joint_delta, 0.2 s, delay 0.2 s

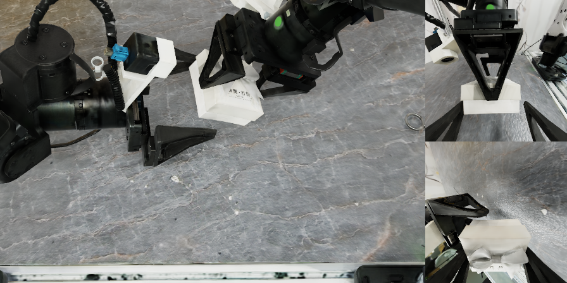R joints 28 92 60 -45 -36 22, 233 -67 111, -12 60 -79, 13 -78 -61, 72. L joints -39 107 24 68 39 10, 222 -25 98, 15 -97 -20, -99 -15 -1, 95. Camera -113 -55 692, 42 2 -91, 0 -100 -2

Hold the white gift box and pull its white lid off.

R500502500500500500496 L480529522509461478496
